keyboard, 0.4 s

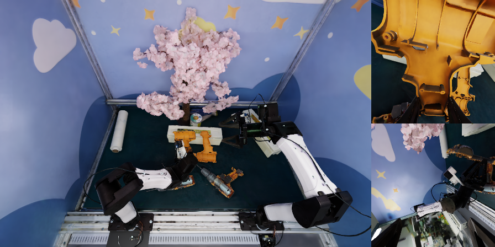R 167 538 397, -95 29 9, 27 95 -17, 93. L 23 769 440, 18 39 90, 92 -40 0, 39. Camera 882, 1 77 64, 100 -1 0

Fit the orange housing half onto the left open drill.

R> a1 s1 L> d53 r44 s25 i10 e23 l9 x11
